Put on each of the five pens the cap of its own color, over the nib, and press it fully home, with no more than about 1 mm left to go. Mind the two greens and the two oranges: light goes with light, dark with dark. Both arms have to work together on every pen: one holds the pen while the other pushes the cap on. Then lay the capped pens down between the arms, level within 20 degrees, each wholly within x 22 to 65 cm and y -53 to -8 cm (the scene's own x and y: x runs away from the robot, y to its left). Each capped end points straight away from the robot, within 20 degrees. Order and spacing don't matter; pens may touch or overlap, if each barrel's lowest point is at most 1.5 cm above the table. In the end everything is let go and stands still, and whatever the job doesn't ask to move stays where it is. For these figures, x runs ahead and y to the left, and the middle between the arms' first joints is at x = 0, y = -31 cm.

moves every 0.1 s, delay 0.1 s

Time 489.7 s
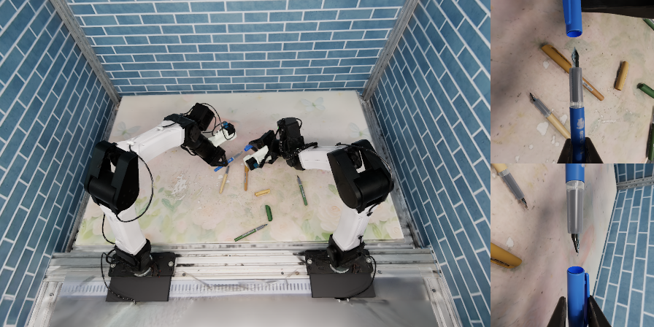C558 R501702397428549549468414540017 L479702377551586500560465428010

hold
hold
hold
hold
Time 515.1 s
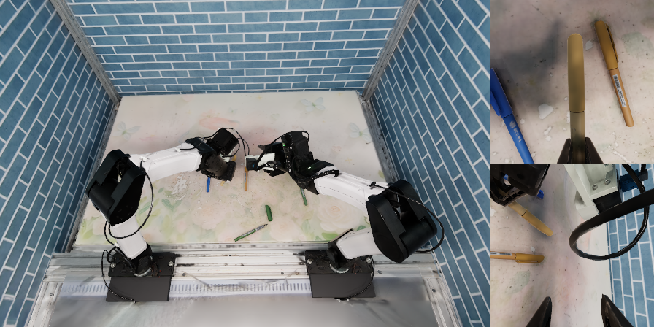C558 R510690381446553565509426567041 L480712372513594531597495476010

R552524500471543506500 L491515508508473506491
R551519501473543506500 L492516508507482503491
R550513501474543506500 L496519507506488500491
R550512500475543506500 L498521505505493499491
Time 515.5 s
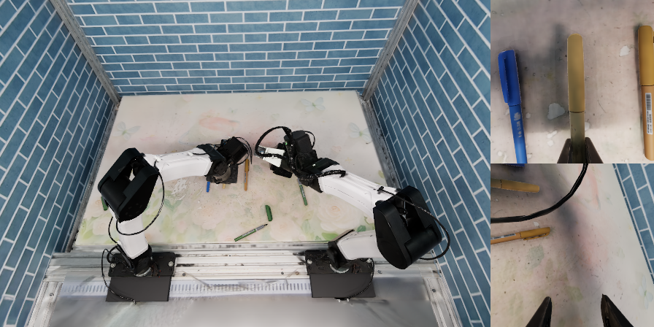C558 R523693382466567566545450574041 L478719374501593536600501495010

R550513498474542506500 L498523502504495500491
R550515496474542506500 L499515502504496500491
R550517494473542505500 L500507503504497499491
R549521492472541505500 L500502502504497499491
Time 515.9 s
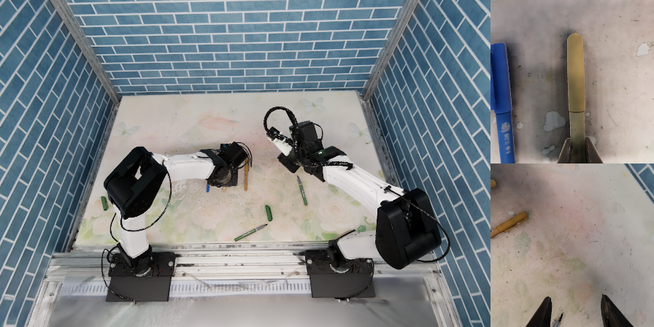C558 R534691384481577561575471560041 L478723374501593537600501496010

R549523490471541504500 L499502500503497500491
R548522488470540504500 L498502499502497501491
R547521487470540504500 L498502499502497501491
R545520486471538505500 L498502499502498500491
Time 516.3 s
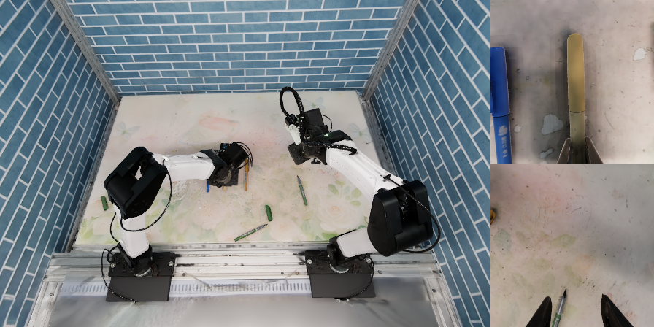C558 R546692385494588548594489532041 L478724374500592538600501497010

R542520483471536505500 L498502500
R534519481475529504500
R526518481478523503500
R517517480483514501500
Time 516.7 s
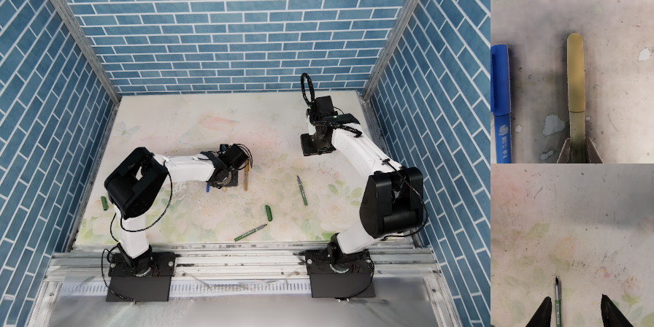C558 R554693385498594535600499508041 L477724374500592540600501498010

R512515483486509499500
R509514485489505497500
R508513488490503497500
R508513489491503496500
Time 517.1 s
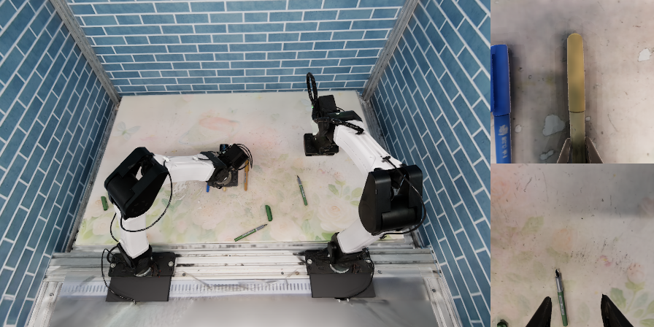C558 R555694383498595531600502502041 L477724374500592540600501498010

R508513490491502496500
R508511491493502497500
R507507494495501497500
R506502497498501498500
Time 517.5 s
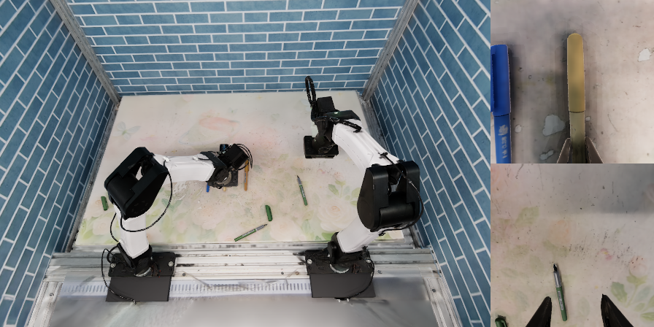C558 R556697381499597524600501501041 L477724374500592540600501498010

R504501499
R502500500
hold
hold
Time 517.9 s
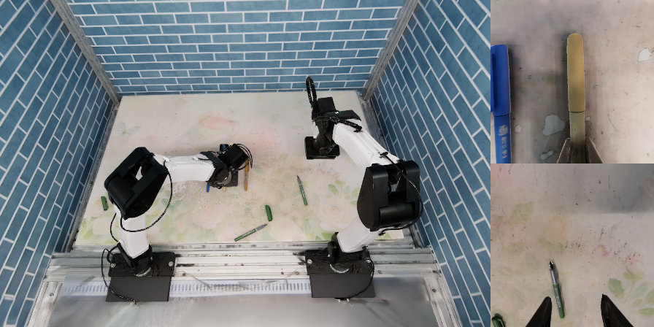C558 R557697381500597523600499500041 L477724374500592540600501498010

hold
hold
L500499499500500500507
hold
L500499499500500500518
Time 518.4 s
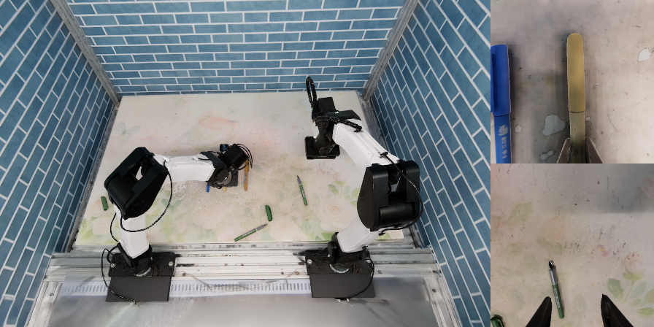C558 R557697381501597523600499500041 L477724374500592540600501498013

L500499499500500500517
L500498500500500500511
L501497501
L502490502
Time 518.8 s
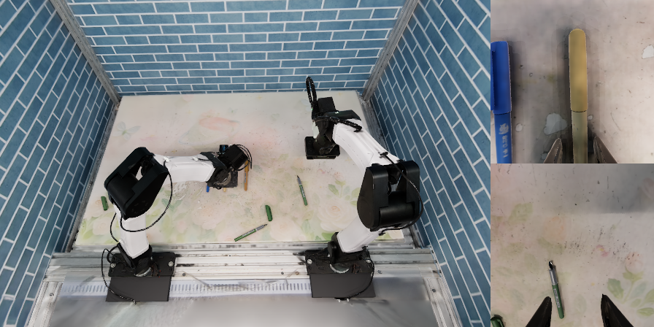C558 R557697381501597523600499500041 L477725374499592539600502498027

L502483502
L504473503
L506463506
L508456504
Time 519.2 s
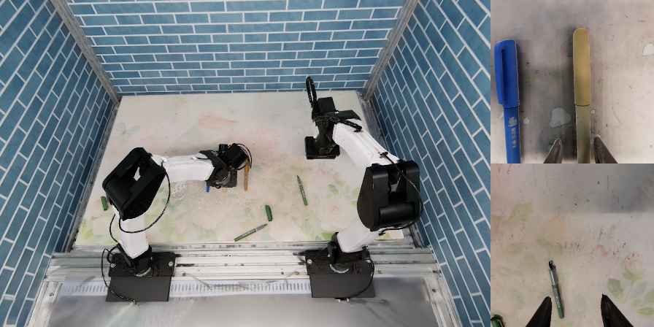C558 R557697381501597523600499500041 L477720374499592539600502498027

L507453499
L509463483500510500500
L511473469499518501500
L514483450499529501505
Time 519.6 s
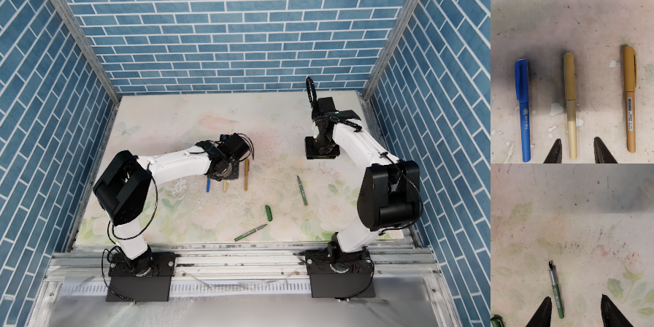C558 R557697381501597523600499500041 L480707371503591541600500492027

L517491438498536502505
L519497433498541502505
L523499434499542501500
L524505436500542500500
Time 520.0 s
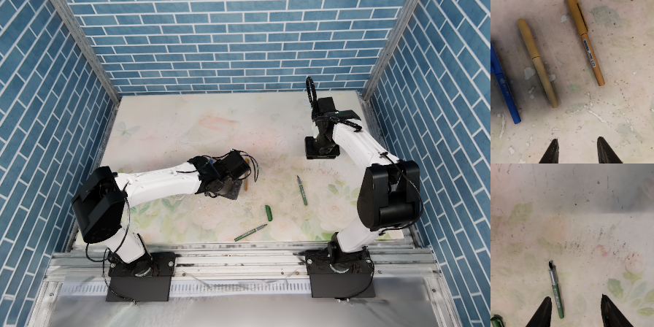C558 R557697381501597523600499500041 L484705350516592535590501455033

L526509438500542499500
L526515441500542498500
L527518444500540497500
L524515457501533496500
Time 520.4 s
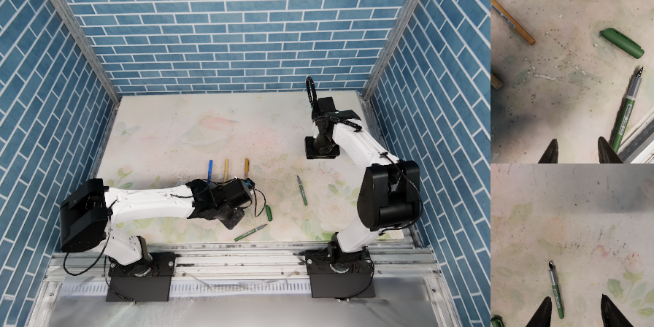C558 R557697381501597523600499500041 L489711329526594524563502422033

L522510468501526495500
L519502485501515494500
L515498493501509495500
L512497498500505496500
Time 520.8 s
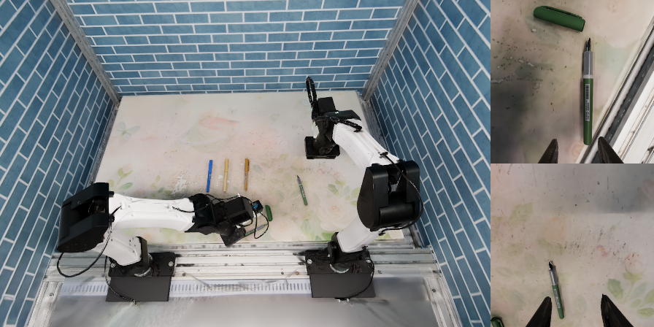C558 R557697381501597523600499500041 L492713322532593518547501412033

L509498499500503496500
L509498499500503497500
L508498499500502497500
L507499499500502497500
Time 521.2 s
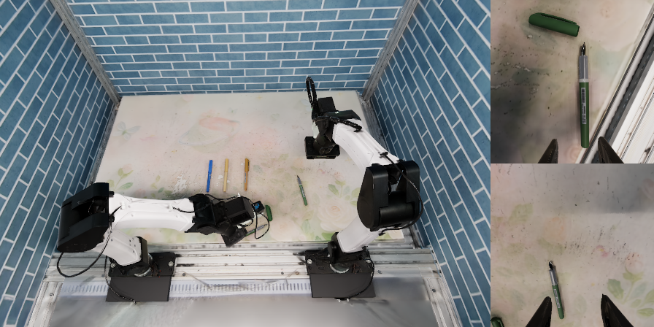C558 R557697381501597523600499500041 L493713321534593517545500411033

L505500500
L503500500
hold
L499502500
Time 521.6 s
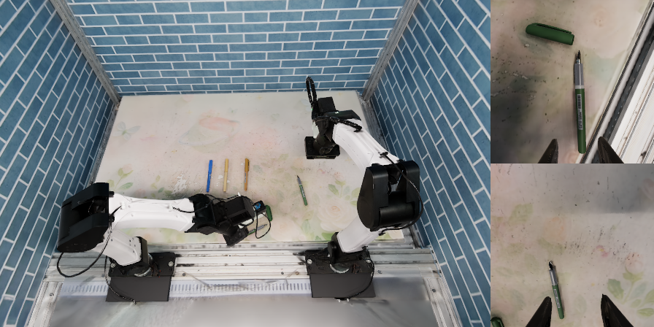C558 R557697381501597523600499500041 L495713321536592517544499410033

L498502500
L498502500
L498502500
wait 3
L503507500500499501500
L506513501500498501500
L510522501500497501500
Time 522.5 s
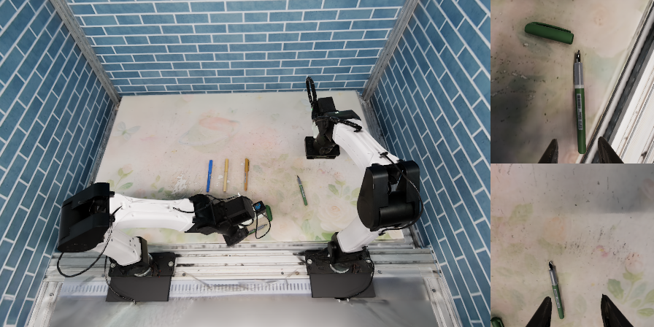C558 R557697381501597523600499500041 L495714321535592517544499410033

L513526501500496500500
L511524502501496499494
L508519503502496498494
L506513504502496497500
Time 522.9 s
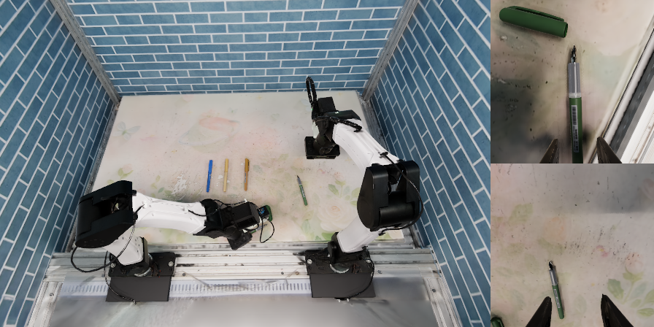C558 R557697381501597523600499500041 L497723321533593516545499411028

L505510504502497497500
L504506504502497498500
L503503504502497499500
L503501503
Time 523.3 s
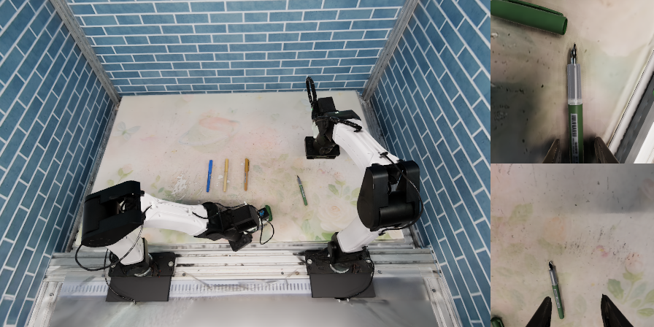C558 R557697381501597523600499500041 L498725321535592517545499411028

L502501503
L501501502
L501501502
L501501502
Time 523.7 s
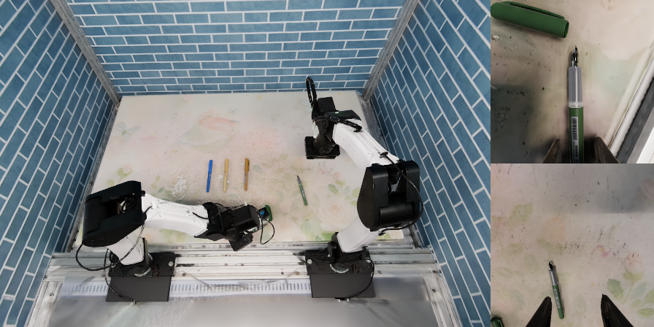C558 R557697381501597523600499500041 L498725321535592518546499411028

L501501502
hold
hold
hold
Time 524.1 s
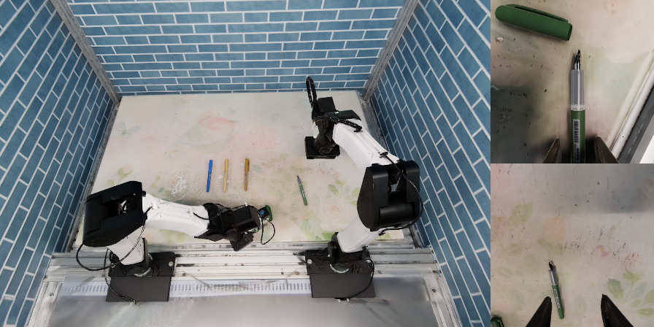C558 R557697381501597523600499500041 L498725322535592519548500412028

hold
hold
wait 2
L498500500
L498500500499501501472
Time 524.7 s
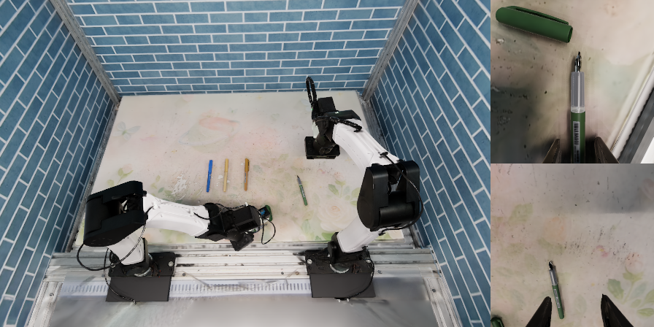C558 R557697381501597523600499500041 L499725322535592519548500412028

L498500500499501501472
L498500499499501501490
L498500498499501501491
L498500498499501501491
L498500499499501501491
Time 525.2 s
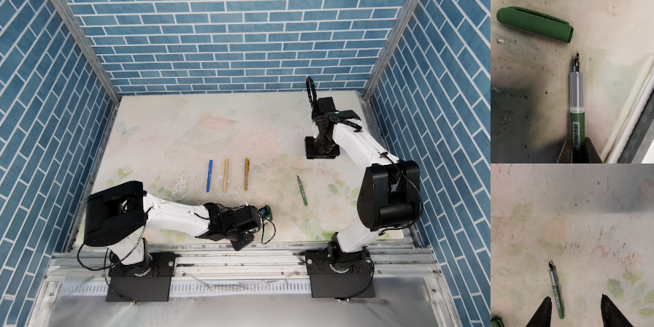C558 R557697381501597523600499500041 L499725322535592519548500412010

R497501497 L499490499498500499491
R494502494 L501480498496500498491
R488504488500499500500 L497462504494498496491
R482506482500498500500 L495444510493495493491
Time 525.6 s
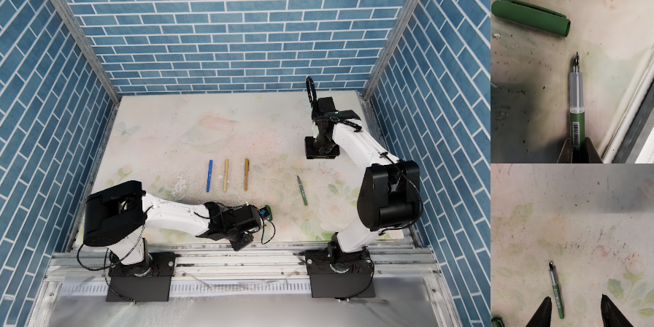C558 R555697380500597523600500501041 L496722322532594515549497413010

R476509472500497499500 L480444525496487492491
R473508467 L464455534499481494491
R472507466502499499500 L446473540500477499491
R472508466502500499500 L437485542500475501491
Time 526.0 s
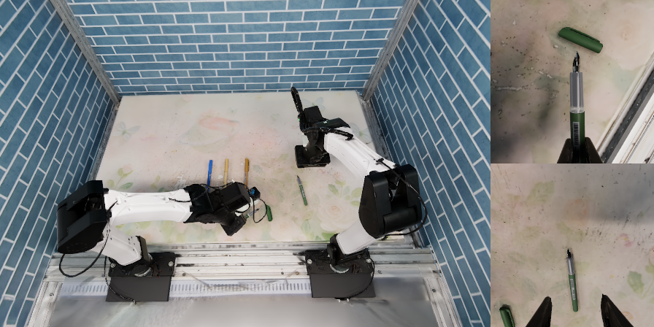C558 R545700372498598522600500507041 L489708332535592519561492421010

R473511467502500499500 L433489543500474502491
R474512467 L434488543501474502491
R475513468502501499500 L436486544502475501491
R475513469502501499500 L437487543503476501491
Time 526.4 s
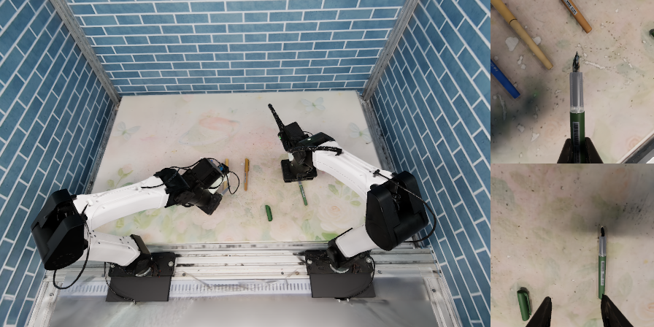C558 R534704361497598522599500512041 L467705347525593527583494444010

R475514470502501499500 L437487544504477501491
R476515470503502499500 L440485544504478501491
R477516471503502498500 L442481546505479501491
R479518472503502498500 L444477550506479501491
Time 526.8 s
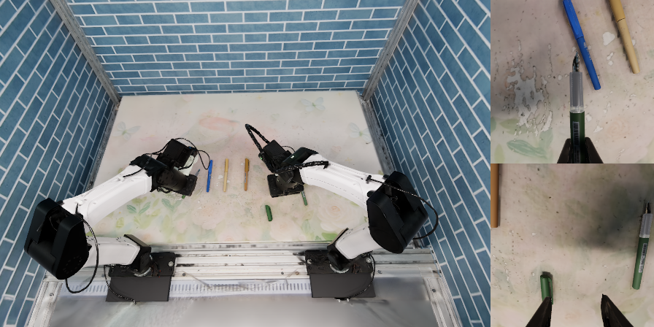C558 R522708349496597522598500517041 L442702362511594533597497475010

R483517477503503498500 L446479551506479501491
R487519481502503498500 L446483549506480501491
R494516487501504497500 L458485539506485501491
R498513491502504497500 L469486531506489501491
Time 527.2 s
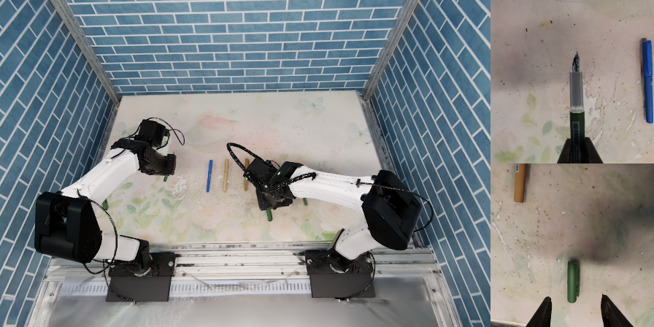C558 R515712343495597522598501518041 L426700374503594534600498496010

R503509495502503497500 L485487521506494501491
R507507497502503497500 L494489514505498501491
R510507499502502496500 L497491510505499501491
R510507498501502496500 L497491509505499501491
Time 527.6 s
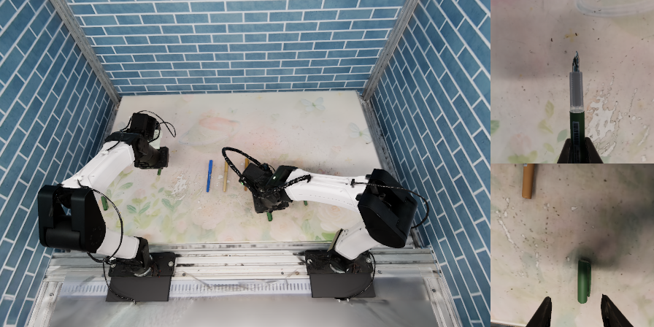C558 R514712343494597523599502516041 L423699377502594535600499500010

R510507498501501496500 L497491509505499501491
R510507498501501496500 L497491509505499501491
R509505498501500496500 L497491509505499501491
R505502499 L498493508505499501491
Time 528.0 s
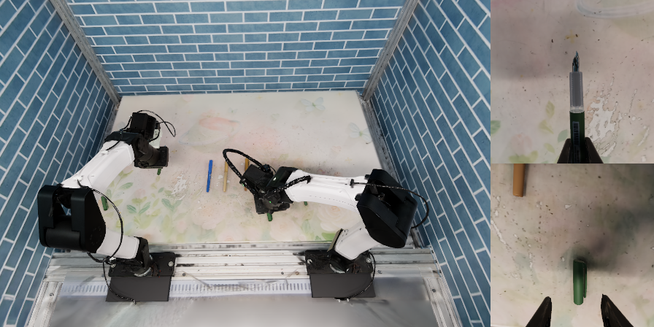C558 R516714342497597524599499515041 L423698378501593536600499500010

R502500500 L499495506504499501491
L500496505503500500491
L500497503
L501497501
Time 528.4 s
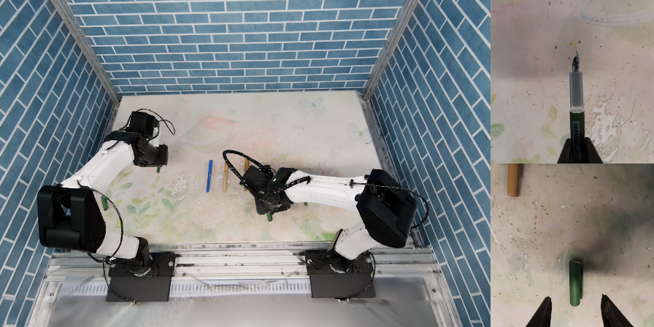C558 R516714343498597524599498516041 L422697379500592538600500500010

L501498501
L501498500
L501498500
hold
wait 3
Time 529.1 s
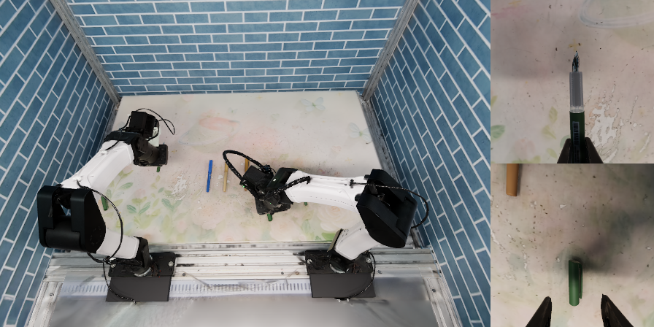C558 R516714343498597524599498516041 L422697379500592539600500500010

hold
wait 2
R500511498500500500496
R501522496
R501530497500500501493
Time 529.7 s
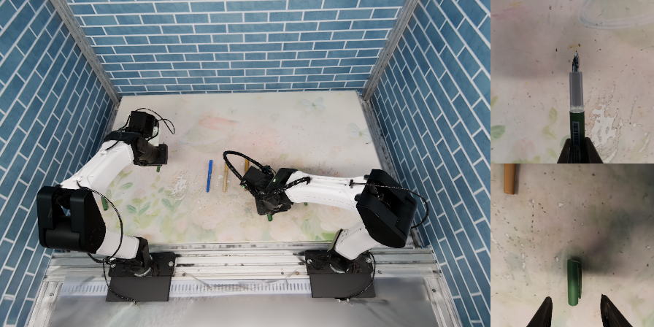C558 R517716341499597523599497516038 L422697380500592539600500500010

R497531500501501502495
R492523504502501504500
R489517506503501505500
R492511505502501503500
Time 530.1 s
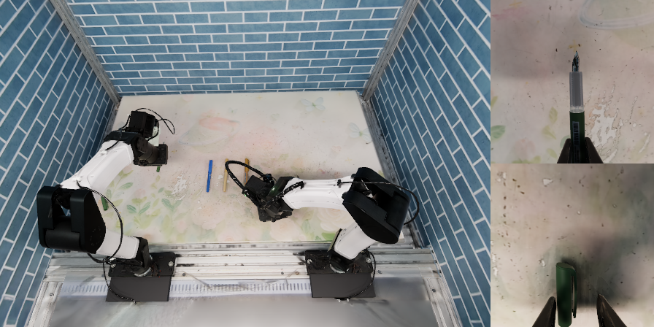C558 R518725340500597523599496516034 L422697380500592539600500500010

R494505504502501503500
R493501504502501503500
R495501503
R496501503
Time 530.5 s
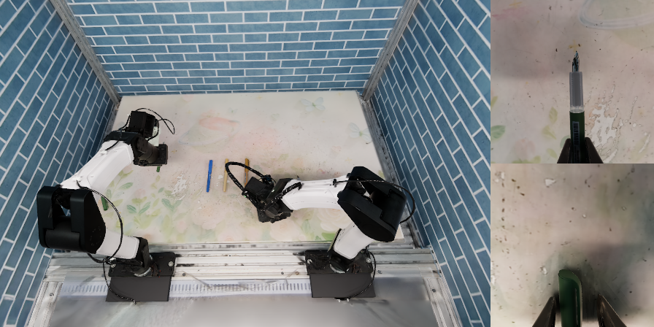C558 R517726341499597524599497516034 L422697380500592539600500500010

R497501502
R498501502
R499501501
hold
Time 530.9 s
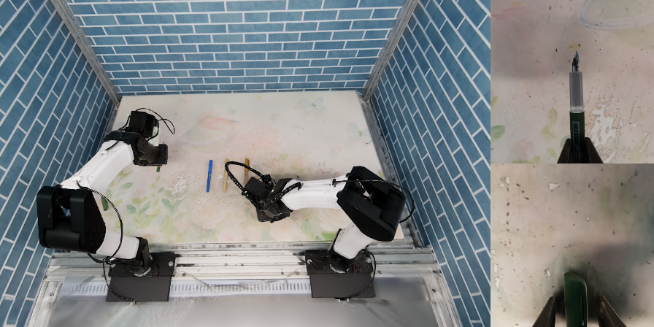C558 R517726341498597524599498516034 L422697380500592539600500500010

hold
hold
hold
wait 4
R500500500499500499466
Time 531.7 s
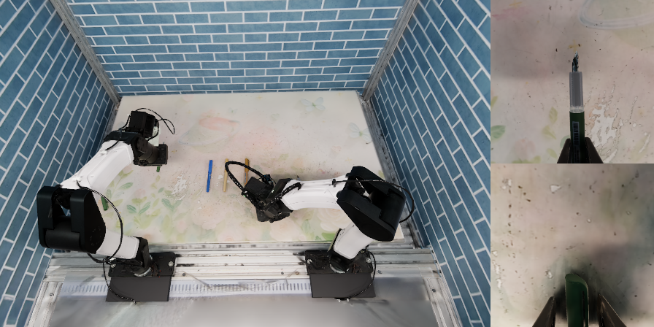C558 R517726341498597524599499516034 L422697380500592539600500500010

R501500500499500499466
R502500499499500499485
R502500499499500499485
R502500499499500499485
R502500499
R501492500500503501490 L505501500499502499491
R501484500501505504490 L510501501499504498491
R499470503504509509490 L521502502497509495491
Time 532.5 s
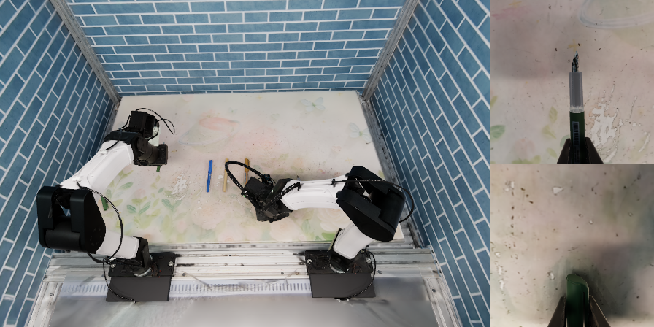C558 R517726341498597524599499513016 L423696380502592539600498499010

R495457508506512514490 L531505503495513492491
R491452522510517521490 L544508503493519489491
R490454533511520524490 L552512502491522487491
R490462552513524529490 L555513501490524486491
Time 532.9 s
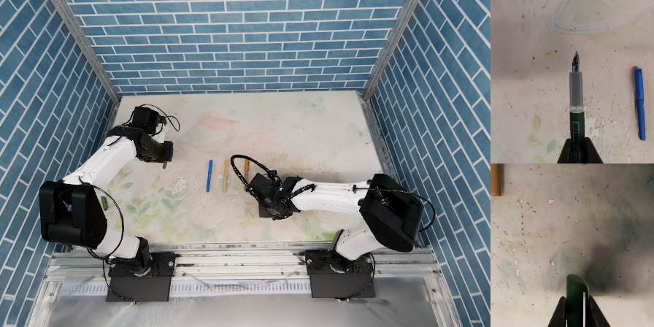C558 R518717344491595530600510501016 L433696382515592535598490486010

R488467566515526533490 L557512501490525485491
R485471575517526536490 L558511500490526485491
R482472577518525538490 L558511498489526484491
R479471579520524539490 L558511497489526484491
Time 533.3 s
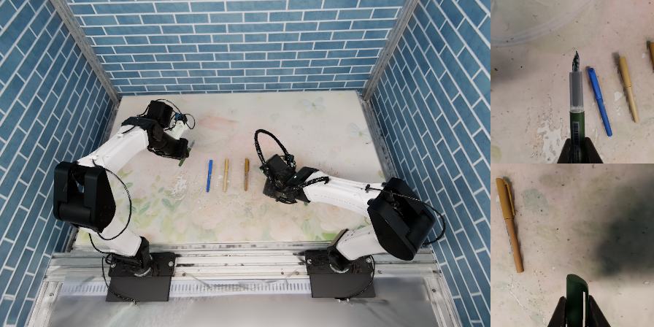C558 R520712363481587545590534474016 L449697385534591523590475464010

R479469581521524539490 L557511496489526484491
R480465583522524540490 L557511494489526484491
R481460585524525540490 L556511493489526484491
R481455586526525540490 L553510492489524485491
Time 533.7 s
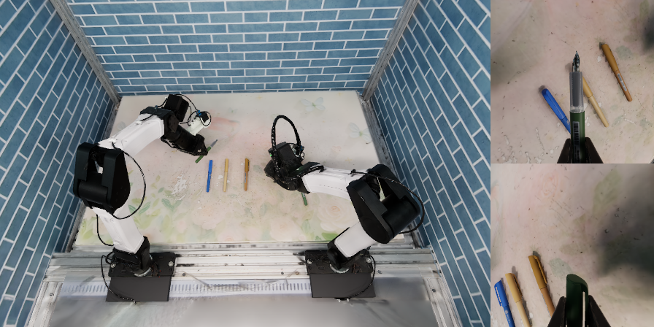C558 R520714383475575561568559456016 L465699387550586506574460446010

R480448588528525540490 L550510491488523486491
R477444575527521536490 L543509489489521487491
R477444559526518531490 L537509488489519488491
R475450535521512523490 L527509485490514491491
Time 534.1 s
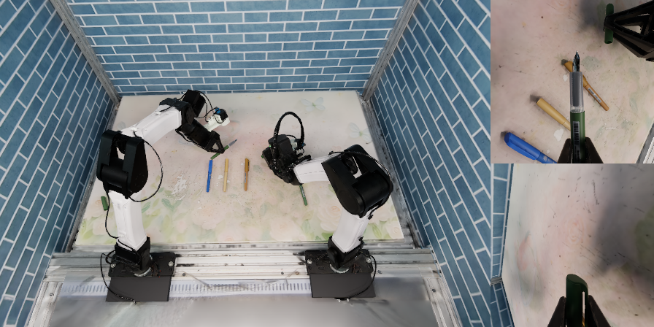C558 R517712402474559577537579452016 L479700389560579490556449434010

R473458520518508516490 L520509486490511493491
R476462513515503512490 L513508485491507495491
R482464514514502510490 L509508487492505497491
R490464517512502509490 L506509487493503498491
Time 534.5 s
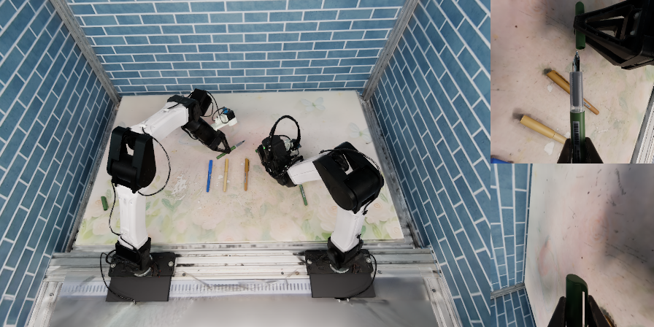C558 R512711402474554580531583454016 L482699388562577485550446433010

R492466516512502508490 L506510489493503498491
R491466516511501507490 L506510489494502498491
R491467515511501507490 L506510489494502498491
R492469514511500507490 L505509491494502499491
